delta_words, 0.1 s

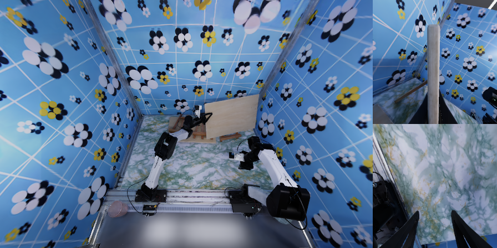R 344 785 289, -20 98 4, 24 1 97, 60. L 165 631 614, 89 -26 38, 22 -47 -86, 8. Camera 905, -2 77 64, 100 3 0

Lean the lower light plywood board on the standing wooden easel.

R right 0 tipaway 0 open 1 L right 3 down 30 near 1 tipnear 1 cw 1 close 8
